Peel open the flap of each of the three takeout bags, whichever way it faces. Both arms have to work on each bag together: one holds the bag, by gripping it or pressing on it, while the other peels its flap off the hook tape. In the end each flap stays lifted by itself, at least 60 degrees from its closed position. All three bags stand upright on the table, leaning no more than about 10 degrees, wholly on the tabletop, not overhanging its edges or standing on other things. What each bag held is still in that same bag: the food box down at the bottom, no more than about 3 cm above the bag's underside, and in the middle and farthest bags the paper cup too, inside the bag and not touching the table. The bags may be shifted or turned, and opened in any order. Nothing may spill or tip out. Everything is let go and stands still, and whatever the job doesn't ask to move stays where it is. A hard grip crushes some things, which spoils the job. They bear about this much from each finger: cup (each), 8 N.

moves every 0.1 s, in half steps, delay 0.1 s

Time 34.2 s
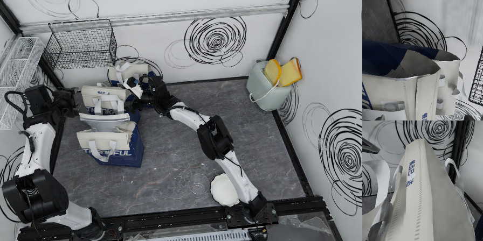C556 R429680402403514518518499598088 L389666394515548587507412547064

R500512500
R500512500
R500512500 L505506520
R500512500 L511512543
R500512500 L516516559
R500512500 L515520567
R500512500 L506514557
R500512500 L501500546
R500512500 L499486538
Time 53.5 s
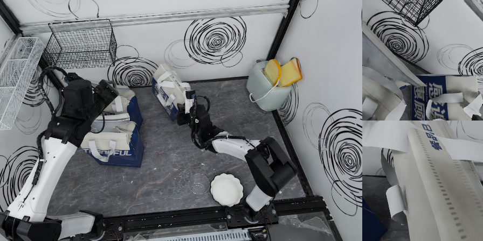C556 R492683392457524587590522539011 L430642378505540592576439522078

R518428453511564515491 L529498458512506549500
R520428453509566517491 L529498458510504549500
R520428453509568517491 L527498460510504549500
R518430453509568519491 L529498460510504551505
R516432453509568519491 L527500460510502551505
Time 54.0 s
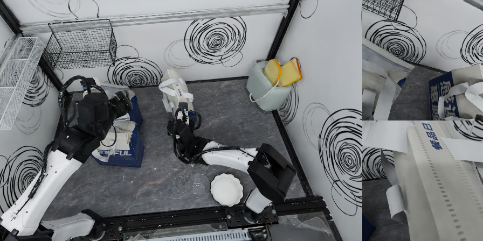C556 R491683379488528595598517508010 L441641369504534594591461510083

R513440463512562521491 L527500460512502551505
R514446469514554523491 L523500462512502549500
R517450483516540523491 L508502475509498537500
R515458493518528523491 L504498478508498533500
R510466499516518523491 L505498480506498531500
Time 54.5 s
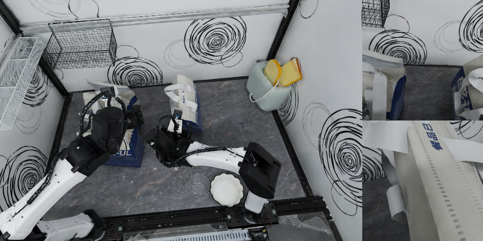C556 R491682372515529594597515480010 L449641361503529596599485502089

R502472502516512521491 L512502477506500529500
R498476504515508519491 L510504479504500526500
R496482504515508517491 L499506488503496518500
R496486506513506517491 L492502495501496512500
R494492506511506517491 L490504497501496508500
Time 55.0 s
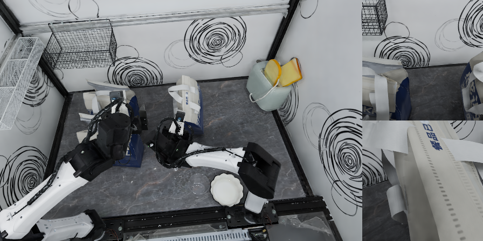C556 R493683371518527594596518477010 L453640358502526597600498499089

R493496508511504515491 L492504497500496506500
R489502507509502515491 L492506497500496506500
R489504507507502515491 L492506497500498506500
R486502505503498512491 L494506498
R484502505503498512491 L498506498
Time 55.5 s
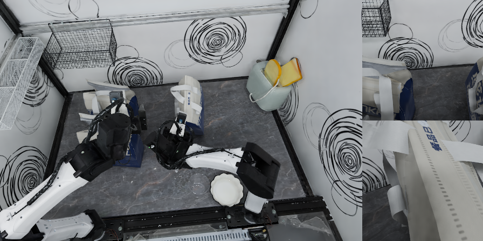C556 R494683371521524595594521474010 L452640358500525597600500500089

R484504505501498512491
R484502505501498512491
R484502505501496512491
R484502505501496512491
R484504505501496512491
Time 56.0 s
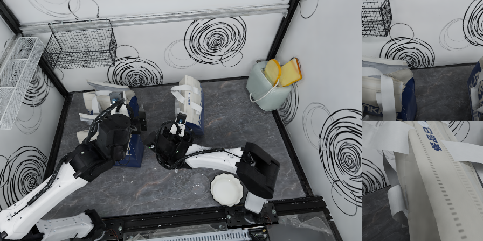C556 R494683371521523595594521474010 L451640358499525597600501501089

R484502505499496512491
R484502505499496512491
R484486505499496510491 L470496498
R484470505499496510491 L446492496
R484468505499496510491 L446490494
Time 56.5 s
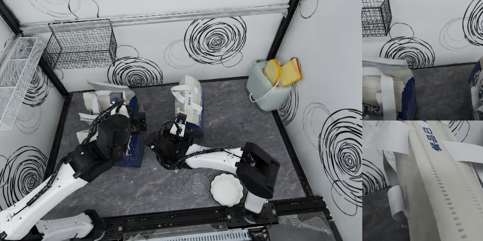C556 R494683371521523595594521474010 L450640357499525597600502501089

R484460505499496512491 L448488494
R486454505501496512491 L464496497
R486448505503498514491 L466506501496504504500
R486446505505498514491 L472506500496506502500
R488444505507500517491 L482506499496506502500
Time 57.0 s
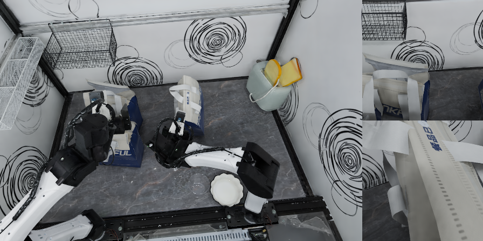C556 R493682371520526594595517475010 L438637356497524597600500503089

R488440505501496520491 L492504499496506502500
R488436505494492522491 L502506500496506502500
R488434505488490525491 L504506502496504502500
R490434505484488527491 L502504502
R490434501482488527491 L502504504
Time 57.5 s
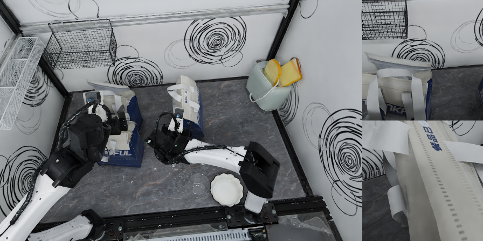C556 R492681371517535592596514477010 L437637356498525597600501502089

R490434497480486529491 L502502504
R490434497480486529491
R490434497482486529491
R490432497482486529491
R488428497482486529491
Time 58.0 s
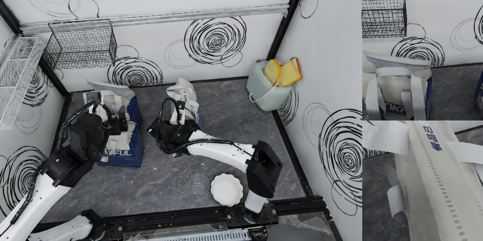C556 R492681371510553584597512481010 L437638356499526597600501501089

R486428499492490527491 L500494500
R486430499500492526491 L498494500
R486438497506494523491 L498494500
R486438497508496521491 L498494500
R486438499508496521491 L500494498
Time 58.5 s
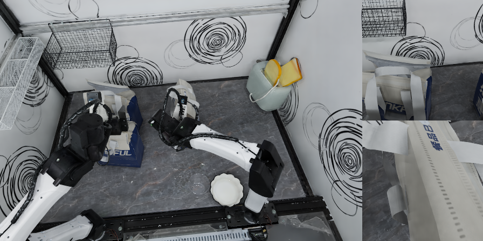C556 R493680372506561579597513482010 L437639356499526596600502501089

R486438499508496521491 L500494498
R488440501510498521491 L500496498
R490446505513500517491
R493460508511502511491
R493478510510502507491
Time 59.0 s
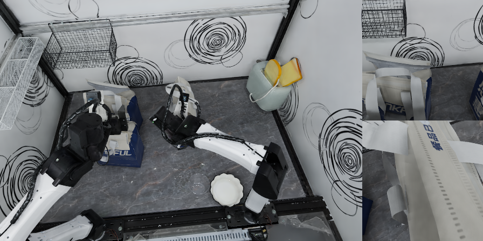C556 R492674370500561579597521485010 L437638356499526597600501501089

R495492508506502502491
R498498506
R502500504
R502502502
R504504502
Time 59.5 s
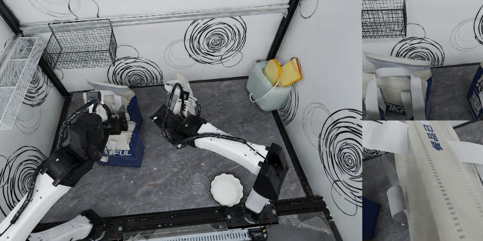C556 R491671371498559581596524485010 L437638356499526597600501501089

R502504502
R502506500
R502506500
R500506500
R500508500
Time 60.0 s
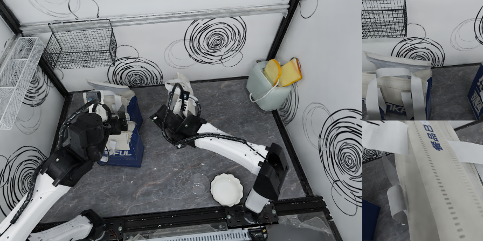C556 R491671371499558581596524485010 L437638356499526597600501501089

R500506500
R500506500
R500506500
R500506500
R500506500
R500524500494500498491
R500536500492500497491
R500540498490500497491
R500544498490500499491
R498538500490500501491
R498536500492500503491
R496532500492500505491
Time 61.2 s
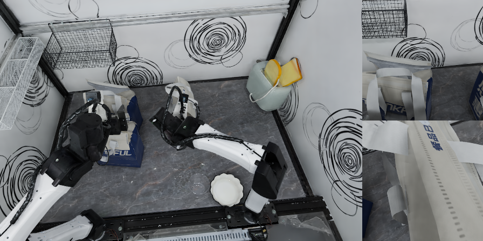C556 R492676371500560580597520484010 L437638356499526597600501501089

R496532500494500506491
R496530502494500506491
R496530502496500506491
R496526502496500506491
R496520502496500506491
